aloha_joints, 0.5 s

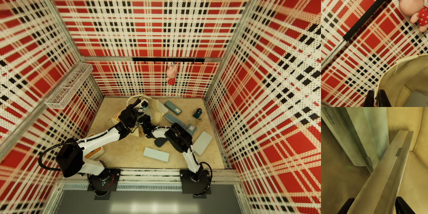R joints 51 122 72 20 33 -72, 421 60 88, 88 20 -43, 42 8 90, 47. L joints -40 83 53 36 -33 48, 396 85 338, 99 -15 7, -5 -71 -71, 5. Camera -121 -65 895, 64 0 -77, 1 -100 1
[-0.706, 1.443, 0.923, 0.622, -0.574, 0.844, 0.05, 0.890, 2.131, 1.257, 0.350, 0.577, -1.250, 0.53]

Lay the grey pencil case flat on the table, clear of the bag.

[-0.713, 1.448, 0.918, 0.609, -0.565, 0.837, 0.00, 0.898, 2.189, 1.157, 0.744, 0.633, -1.390, 0.42]
